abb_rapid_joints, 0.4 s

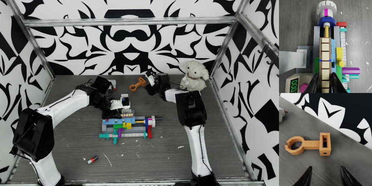R joints 13 139 96 10 -17 -17, 613 -116 50, 72 46 -52, 59 -80 10, 49. L joints -25 105 82 -46 29 57, 330 51 133, 3 -56 -83, -100 -3 -2, 19. Camera -130 -47 861, 64 -1 -77, -1 -100 0
T_ROB_R: MoveAbsJ [12.9,139.5,96.4,9.8,-17.3,-16.6], vmax, fine, tool0;
T_ROB_R: g_MoveTo 48.6;
T_ROB_L: MoveAbsJ [-25.0,104.8,81.9,-46.5,28.8,57.1], vmax, fine, tool0;
T_ROB_L: g_MoveTo 19.4;

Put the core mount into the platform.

T_ROB_R: g_MoveTo 47.8;
T_ROB_L: MoveAbsJ [-25.1,104.7,81.5,-47.0,29.0,57.3], vmax, fine, tool0;
T_ROB_L: g_MoveTo 6.8;
